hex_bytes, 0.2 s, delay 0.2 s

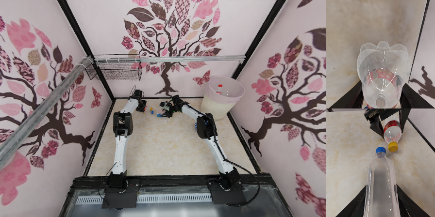R -4 760 580, -76 63 14, 15 -2 99, 51. L -190 770 655, 11 89 45, 20 -46 87, 58. Camera 799, 0 77 64, 100 0 0

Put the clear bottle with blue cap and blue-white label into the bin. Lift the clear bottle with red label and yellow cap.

8DA81C680791812850A2B7528A26CC7307968FA8C2
